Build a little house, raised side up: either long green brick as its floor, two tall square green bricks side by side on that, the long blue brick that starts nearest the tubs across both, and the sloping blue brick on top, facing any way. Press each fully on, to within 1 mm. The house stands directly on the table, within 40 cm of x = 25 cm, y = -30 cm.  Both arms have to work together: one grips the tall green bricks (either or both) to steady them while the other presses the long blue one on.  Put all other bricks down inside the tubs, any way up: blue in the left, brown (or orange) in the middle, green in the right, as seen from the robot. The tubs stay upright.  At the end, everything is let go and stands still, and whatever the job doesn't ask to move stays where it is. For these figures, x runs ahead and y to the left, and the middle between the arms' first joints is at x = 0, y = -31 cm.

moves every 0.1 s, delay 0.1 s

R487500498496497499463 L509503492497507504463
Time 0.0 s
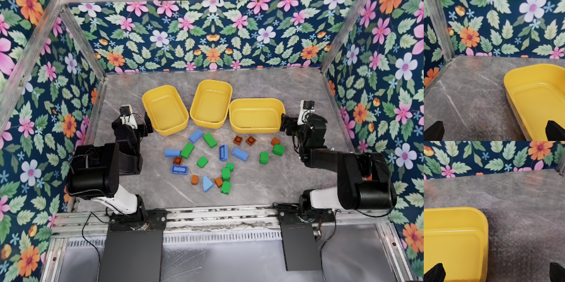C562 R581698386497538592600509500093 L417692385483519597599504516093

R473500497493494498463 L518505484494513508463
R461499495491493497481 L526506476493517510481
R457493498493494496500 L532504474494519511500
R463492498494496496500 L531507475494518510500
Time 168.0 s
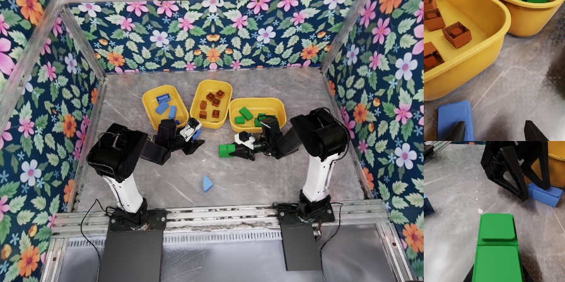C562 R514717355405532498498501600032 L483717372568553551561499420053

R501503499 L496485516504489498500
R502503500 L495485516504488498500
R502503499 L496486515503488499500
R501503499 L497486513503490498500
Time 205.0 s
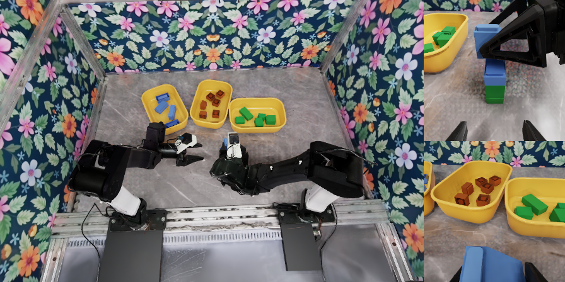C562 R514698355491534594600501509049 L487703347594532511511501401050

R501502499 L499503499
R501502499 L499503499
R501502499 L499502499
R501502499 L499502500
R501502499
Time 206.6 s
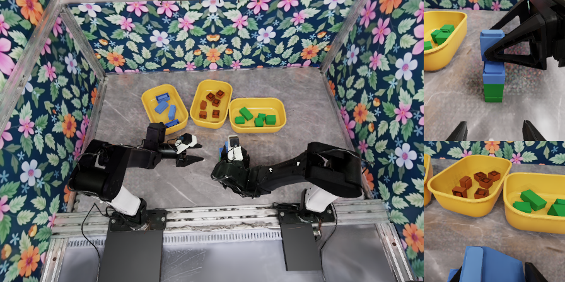C562 R515701353491535593599498510049 L487703347594533511511500401050

R498500498
R498500498
R498500498
R498500499
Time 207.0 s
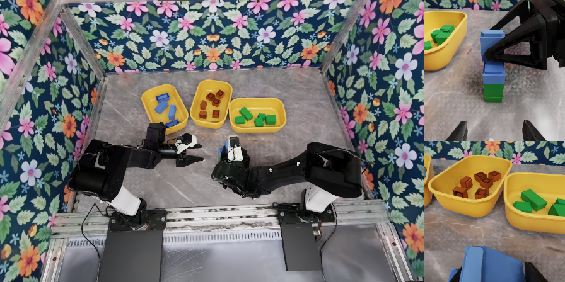C562 R515701353490534593599499511049 L487703347594533511511500401050

hold
hold
hold
hold
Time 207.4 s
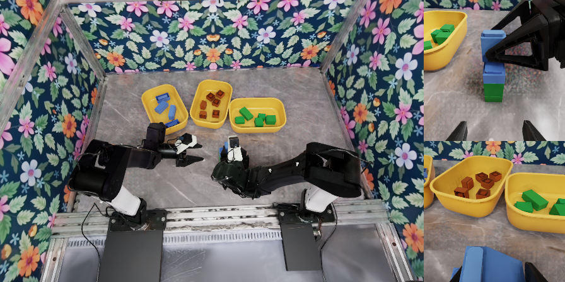C562 R515701353490534593599500511049 L487703347594533511511500401050

R499499499
R498499498500499500490
R498498498
R499499499
hold
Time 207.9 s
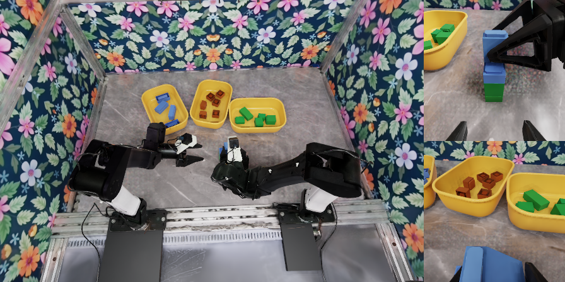C562 R514701352489534593599500512049 L487703347594533511511500401050

hold
R499499500
hold
R499501500
R499502500
R499504500
R499506500
R499505500
R499503500
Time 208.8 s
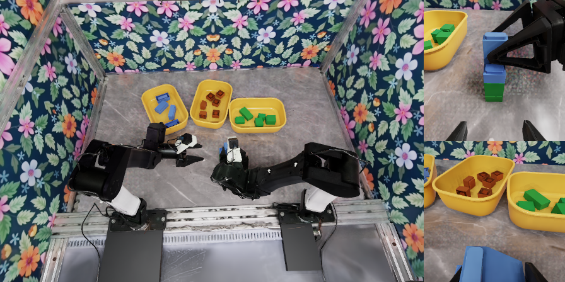C562 R514702352489534593599500512049 L487703347594533511511500401050

hold
hold
hold
R500501500500500500520
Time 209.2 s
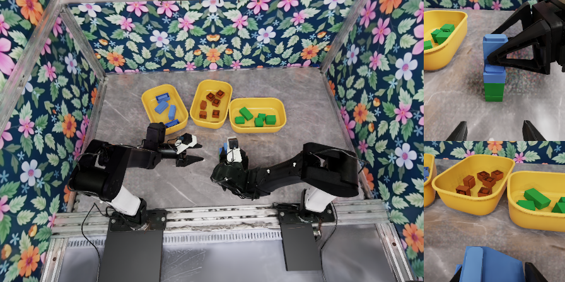C562 R514702352489534593599500512049 L487703347594533511511500401050

R500501500500500500520
R500500500500500500518
hold
R501493492501497501500
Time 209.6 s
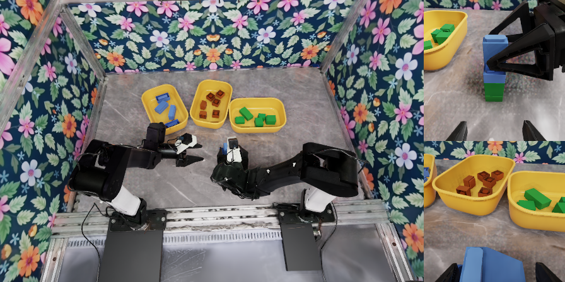C562 R514702352489534593599500512068 L487703347594533511511500401050

R501487484501494502500
R502478474502492503500
R502469471502492504500
R505456469500501500500
